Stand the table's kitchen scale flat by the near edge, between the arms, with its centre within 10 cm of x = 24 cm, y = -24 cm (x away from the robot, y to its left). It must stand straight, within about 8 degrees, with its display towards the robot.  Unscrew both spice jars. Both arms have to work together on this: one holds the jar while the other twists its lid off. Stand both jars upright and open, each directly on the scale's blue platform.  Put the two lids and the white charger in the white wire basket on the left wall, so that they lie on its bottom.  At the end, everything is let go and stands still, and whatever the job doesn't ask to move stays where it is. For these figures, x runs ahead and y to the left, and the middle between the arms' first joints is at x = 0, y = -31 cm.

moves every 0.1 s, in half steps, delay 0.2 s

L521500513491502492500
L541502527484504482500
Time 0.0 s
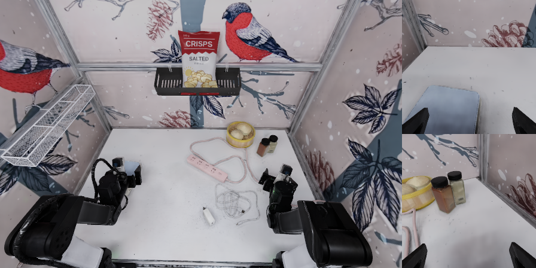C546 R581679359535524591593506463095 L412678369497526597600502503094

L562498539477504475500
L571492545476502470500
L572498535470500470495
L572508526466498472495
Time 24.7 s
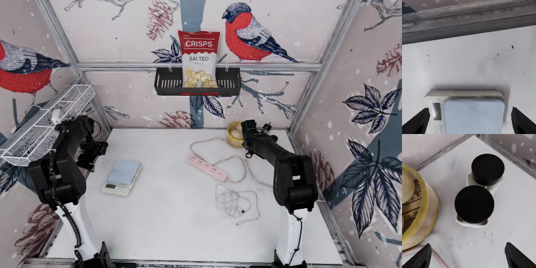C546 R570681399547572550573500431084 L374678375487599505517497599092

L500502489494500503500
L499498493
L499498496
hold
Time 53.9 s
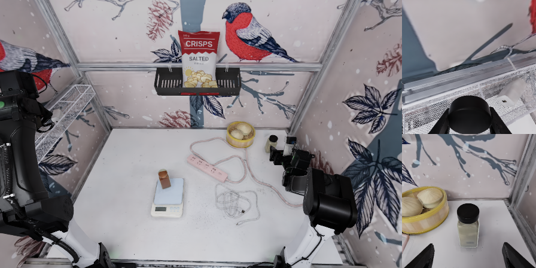C546 R592673393500523597600500500078 L354601359430559540538483591042

R496536516
R494534514
R496530510
R494528506
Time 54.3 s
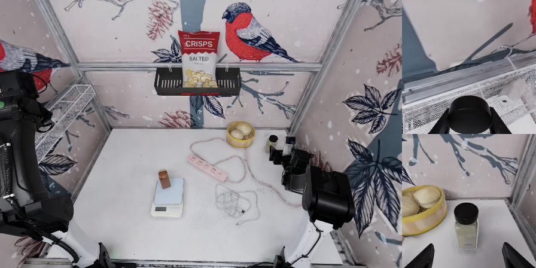C546 R592676396500523597600500500078 L354601359430559540538483591042

R494526503
R494526503
R494526503
R494528503
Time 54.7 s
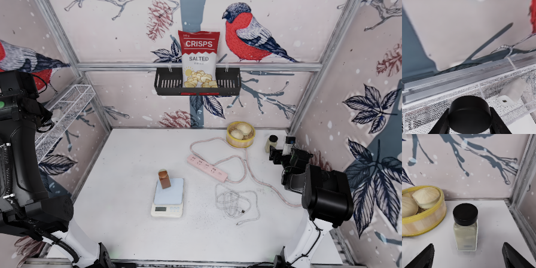C546 R593676396500523597600500500078 L354601359430559540538483591042

R493524501
R494514500
R494502500
R496500501
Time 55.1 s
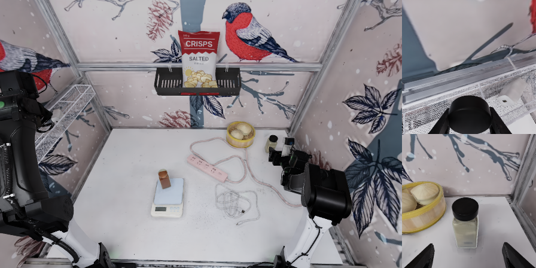C546 R593679396500525597600501500078 L354601359430559540538483591042

hold
hold
hold
R497516514506502500500
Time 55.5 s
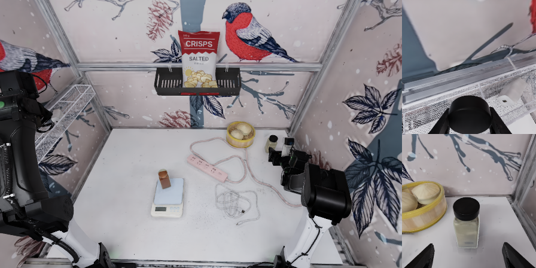C546 R592679396499524597600500501078 L354601359430559540538483591042

R496532527511502500500
R496550538517504500500
R499550541521508501500
R504530547524508501491
R509512551527510501491
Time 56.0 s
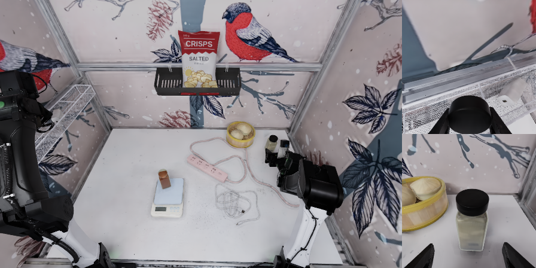C546 R590688401497522598600500503078 L354601359430559540538483591042

R513496547527510501490
R513494538521510501495
R511494520513508504491
R511492508507508504494
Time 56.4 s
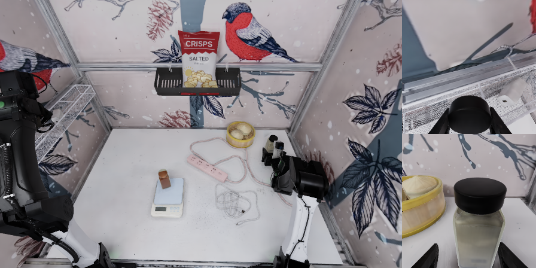C546 R589693409498512599600498502067 L354601359430559540538483591042

R511492500504508504500
R510496499501506504500
R510500499500506506500
R510502499500506506500
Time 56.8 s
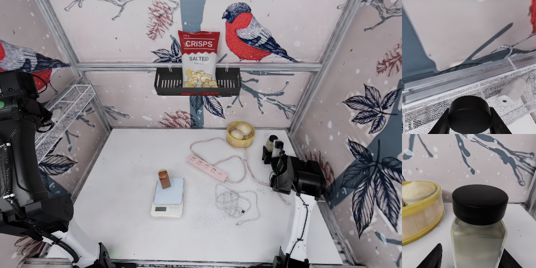C546 R590692411498507600600498502060 L354601359430559540538483591042

R510502499499506504493
R507502499500504503493
R504502499
R501504499
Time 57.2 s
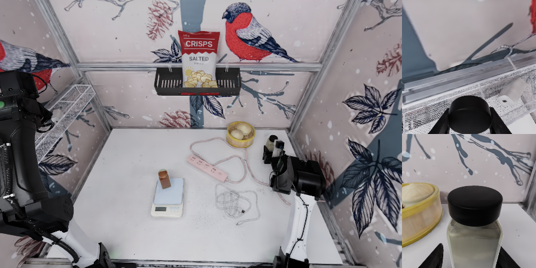C546 R590692411500507600600500500056 L354601359430559540538483591042

R501504499
R501504499
R501504499497500500495
R501504499497500500495
hold
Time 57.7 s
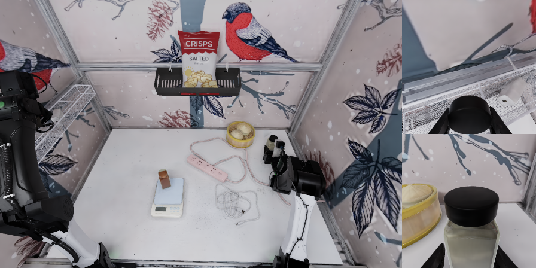C546 R591692411501507600600500499053 L354601359430559540538483591042

R499504499
hold
hold
R501504499499500499460
R500502500499500499460
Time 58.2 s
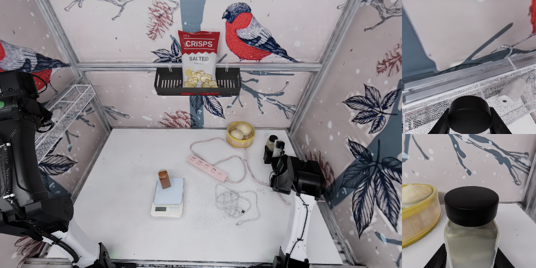C546 R591692411501507600600500499050 L354601359430559540538483591042

R499502499499500499460
R499502499500500500460
R499502499500498500460
R500472497
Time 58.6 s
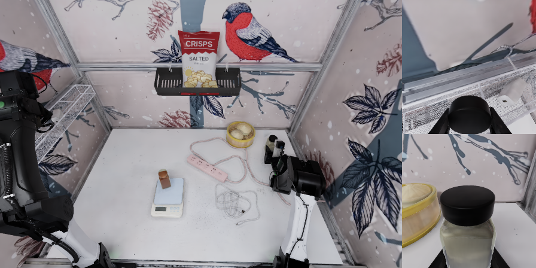C546 R591692411502507600600500498043 L354601359430559540538483591042

R499442496
R500434494
R501406496 L496516501497498494490
R504380501508500497490 L492530503494498489490
R504354501513500496490 L490544504491500483490
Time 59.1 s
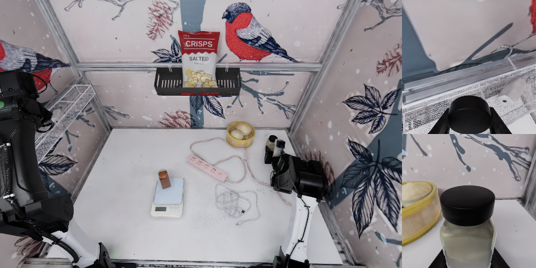C546 R591692409501513599600502498043 L354601359430559540538483591042

R503362503517500494490 L490546507491500483490
R493366501517500494490 L492560514490502479490
R483374500516500496490 L496566518489502475490
R477370497513498496490 L493572518487502470490
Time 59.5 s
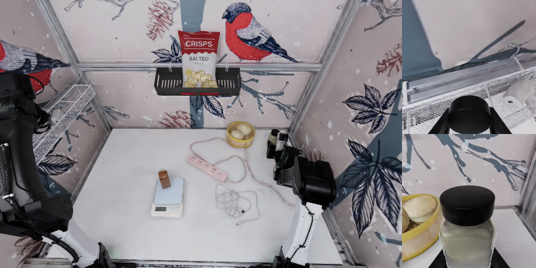C546 R590679409501514599600502498043 L353603358431562538536483592042

R477380500516498496490 L496562516490502476490
R455390500518498496490 L500562514490504476490
R438406500516498496490 L503560511490504473490
R418420498516496496490 L501554510491502477490
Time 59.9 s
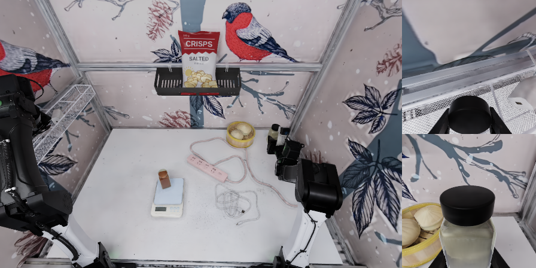C546 R588670409500515599600502499043 L351609359437569536534483593042

R408424493517496497490 L500546511490502482490
R412424489520498497490 L503536511493502487514
R419426488520500497490 L503528511496502490511
R425424485521502498490 L501526510494502492510
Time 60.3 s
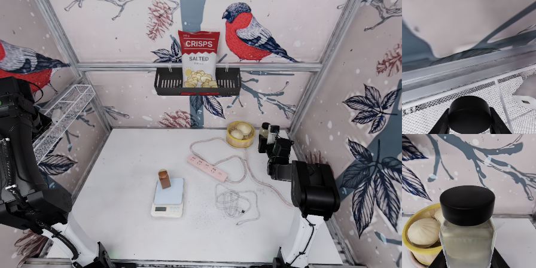C546 R574668408496517598600502504043 L351613359442574534533483593042

R426420483523502500490 L501526510494502492500
R424418481523502500490 L503498508499502504500
R425416479524502501490 L503468506504502518500
R428416476525502503490 L523436500509502528500
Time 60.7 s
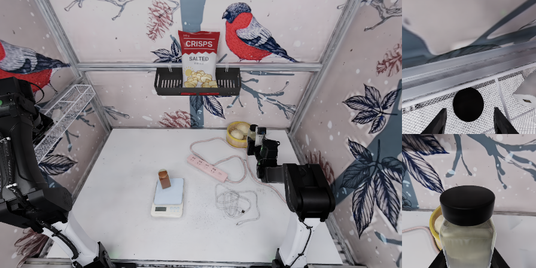C546 R559669406493520598600500507043 L352615359444576534533483593053

R432418472524504504490 L541416496514500537500
R457418480524506504490 L540422488513498532500
R456414479525504506490 L548438483513494524500
R452414475527504507490 L555462481510492516500
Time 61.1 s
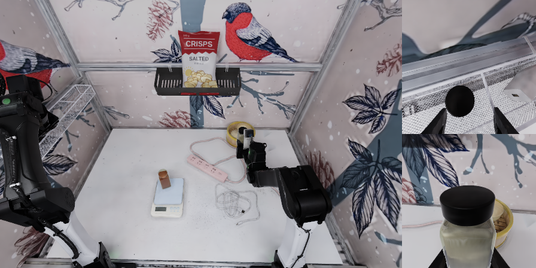C546 R545670401491521597600498510043 L356611362439570536537485592053

R438420464525502508490 L566486484504494510500
R425420459525500508490 L579500483499498507500
R428414457527500510490 L576506480494502506500
R436410456528502511490 L573508477492508506500
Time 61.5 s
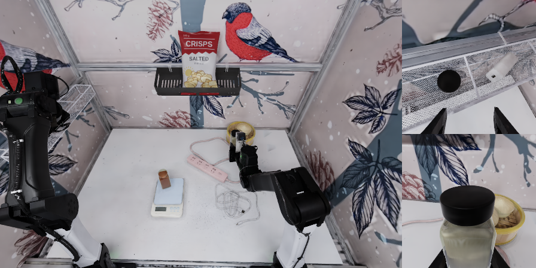C546 R536670396490522597599496511043 L367607362436565540540484590053

R442410454528504514490 L568518480484516504500
R443412452528504514490 L568524483480524503500
R445416448527504515490 L564530487477530503500
R447418445527504515490 L565536488475538500500
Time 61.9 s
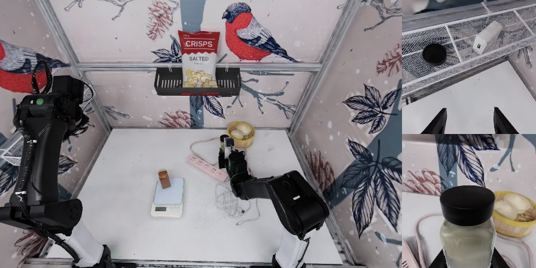C546 R523670388486522597599494515043 L381611363439568541548489587053

R452418444526504517490 L568540488473542499500
R453418442526504517490 L571538488473546496500
R457418438524504518490 L575538487475548494500
R459422437523504520490 L576540483475550494500
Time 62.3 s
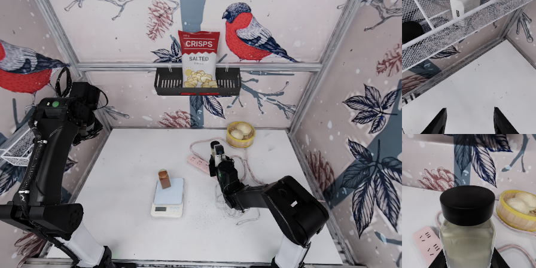C546 R512669378483521596598492519043 L391618363447574541562500579053

R464424434523506520490 L578540478475550494500
R466428432521506521490 L576538477476552496500
R471430429521506521490 L576538474477552494500
R476432428520504523490 L575538473477552494500
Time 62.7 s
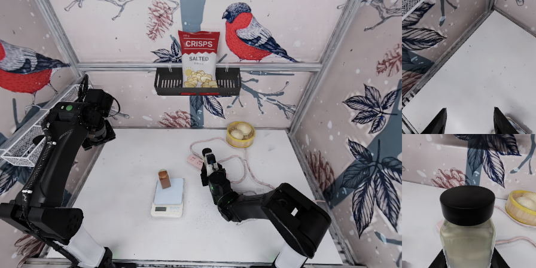C546 R503668366480519596597491522043 L402626362460582540578508562053

R480434427520504523490 L575536470479552493500
R483434427519506524490 L575536467480552492500
R481438425517506525490 L575536461480552492500
R480440427517506525490 L573536460480552492500
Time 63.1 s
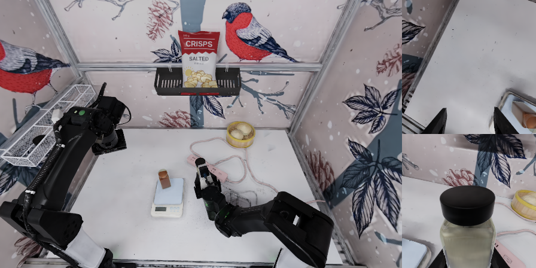C546 R496668353477517596596489525043 L414634358472589536591513539053

R469448438514506525490 L572534456482552493500
R457452449514506525490 L569536453480552492500
R443462472511508525490 L569534447482552490504
R428472490510510524490 L568534446482552490500
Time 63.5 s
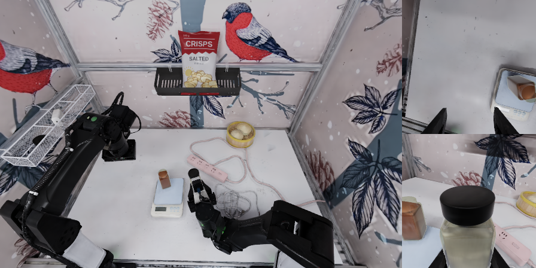C546 R490666340474514595595489528043 L425642353484594529598513514053

R421476503507510524490 L570532446482552490500
R419478507509508525490 L573532449482550487500
R425490507507508524490 L578530456480546489500
R431504507507508524490 L580530461482540490500
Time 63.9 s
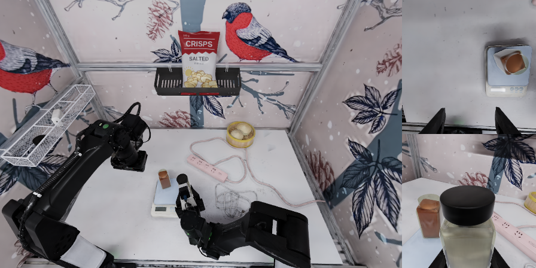C546 R478669337474512596595488527043 L435648345494598521599509489056

R448518507506506523490 L585530474482534493500
R463520509507506524490 L585536483479526496500
R480500506506506525490 L559526491484516499500
R487486507507506527490 L552514495490510499500
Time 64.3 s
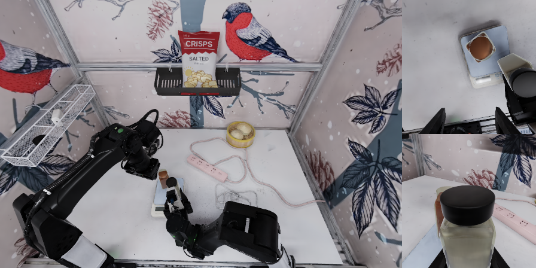C546 R468678338475512596595487527043 L448653340501599512595503470056

R490474507509506528490 L547506498493504499500
R490480507507504527490 L547504501494502500500
R493484507506504523490 L538508496493502501500
R493480507506504520490 L528510491492500503500
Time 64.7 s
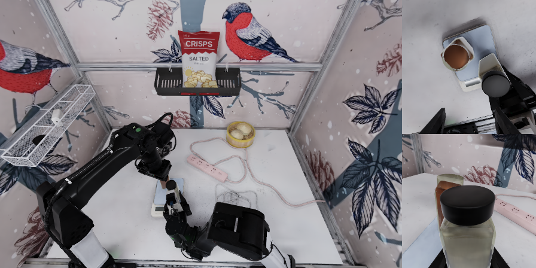C546 R467683338475511596596489526043 L456656342502600508593501464056

R494480506503504517490 L521506490493500501500
R494480506504504516490 L521504490494500503500
R494480506503504514490 L521504490494500503500
R494480506503502514490 L520506491494500503500
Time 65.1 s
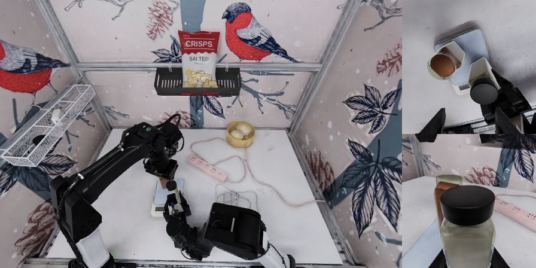C546 R467683339475509596596492525043 L461658342501600506593501464056

R494478506503502514490 L517506491494500503500
R496480504501502513490 L516506490494500503500
R496480504503502511490 L510502490
R499484504503502508490 L507500490
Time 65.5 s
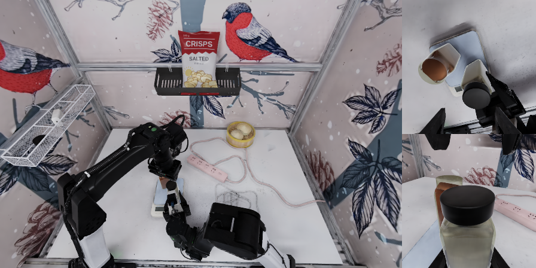C546 R466683339475509597597493525043 L464659343501600505593501464056

R500488503503502506490 L501498490
R501494501 L501498490
L501500490
L501500490
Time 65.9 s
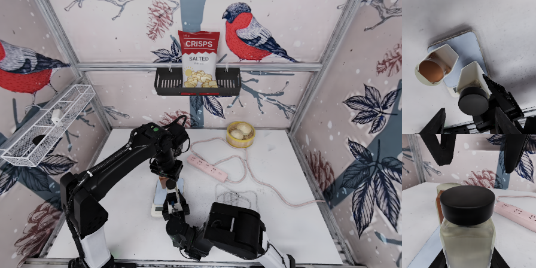C546 R466681339476506597597498524043 L465659343501600505593501464056

L501502490
L501500493
L500500494
hold
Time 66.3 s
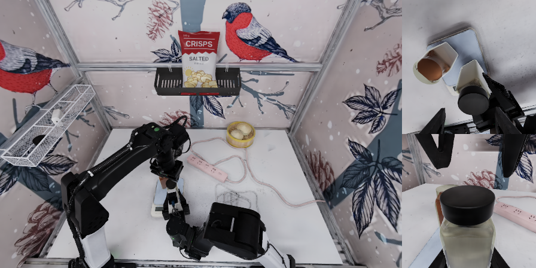C546 R466680339476506597597498524043 L465660342500600503593501464056

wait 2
L501516493496500501500
L503532486492500503500
L501544487492500503500
L501550490
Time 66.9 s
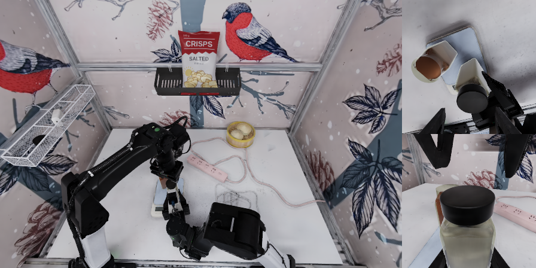C546 R466680339476506597597498524043 L465660341500600502593501464056

L501536499
L503520503
L504508504503500497460
L501508501501500499460
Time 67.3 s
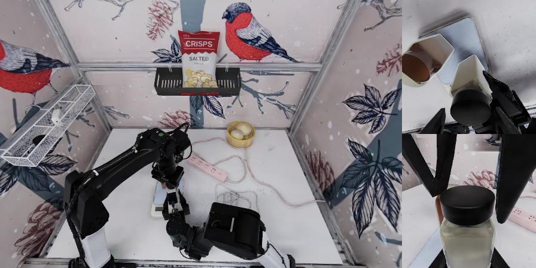C546 R466680339476506597597498524043 L465665339498600498593501464056

L500508500501500499460
L500506500501500499460
R499496499 L500502500501500499460
R499492499 L500498500503452500490
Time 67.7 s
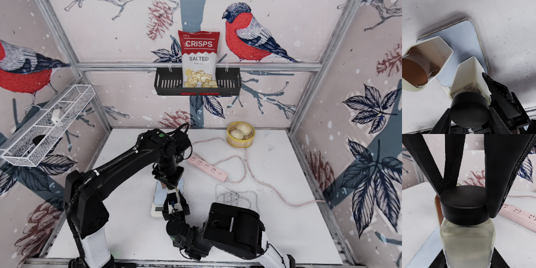C546 R466681339476506597597497524043 L466667339498600499593501464041

R499492499 L500496500503404500490
R499492501 L500498500501362501490
R500492500 L500496500500340500490
R500492500 L499496499501330501490
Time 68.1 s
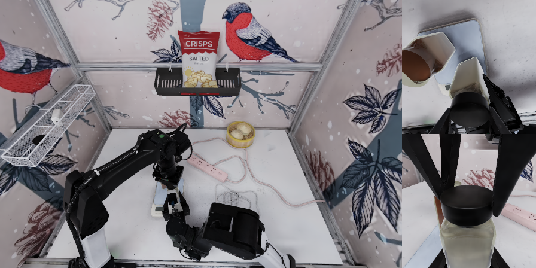C546 R466682339476507597597497524043 L466667339499600498599501485041

R499492499 L497496500501326501490
R500492500 L497496500501322501490
R500492500 L496496499500322503490
R500498500 L496494499500370503490
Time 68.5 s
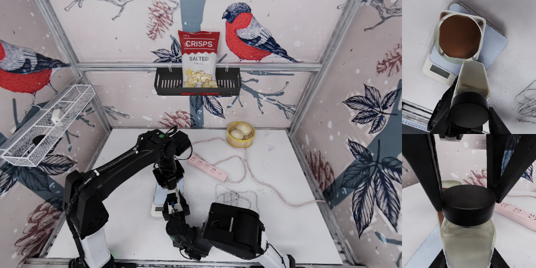C546 R466682339476507597597496524043 L466667339500600499581501559041

R500504500 L494492497500420503490
R500508500 L493482496500458503490
R500512500 L493476496499478504490
R500514500 L493472496499488504490
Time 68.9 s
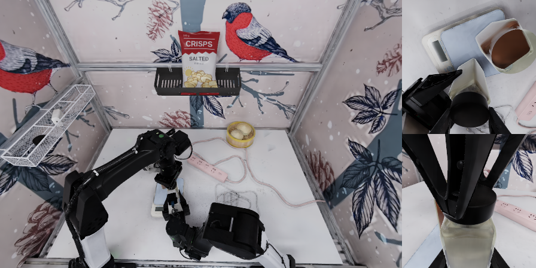C546 R466682339476507597597496524043 L467666340500600500534500594041

R500518500 L493472496499494504490
R500526500 L492474497
R499530499 L492476497
R499532499496500496490 L490476499497498506490
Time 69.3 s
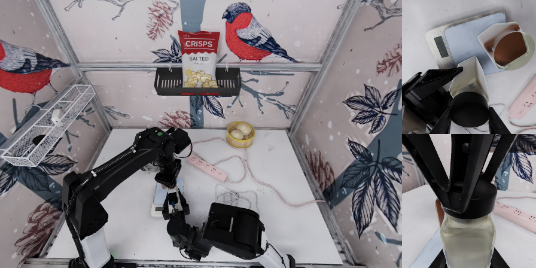C546 R466680339476504597597499524043 L467663340501600500527499596041

R499534499496500496490 L490480499497500506490
R500532500496500496490 L487490496496500507490
R500532500496500496490 L489496494494500509490
R500532500497500494490 L487498496494500509490
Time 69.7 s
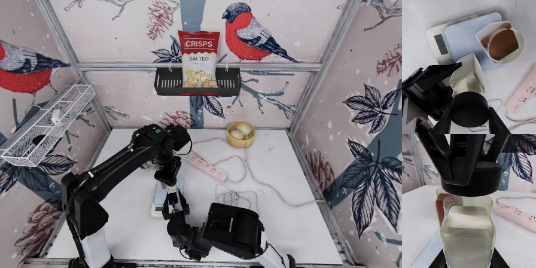C546 R466680339476504597597499524043 L467660340502600502527498596041

R500532500497500494490 L489498497496500507490
R500528500 L490498499496500507490
R500514500 L490498499497500506490
R500504500 L490498499
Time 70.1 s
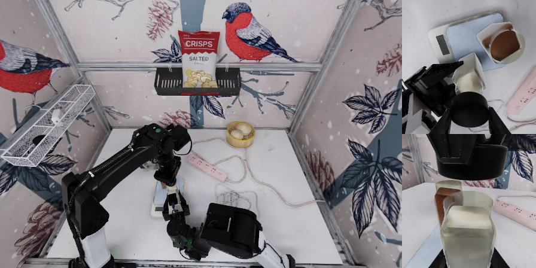C546 R466683339476505597597497524043 L467660340501600500527499596041

R500504500 L492500497
R500504500 L494500500
R500504500
R500504500
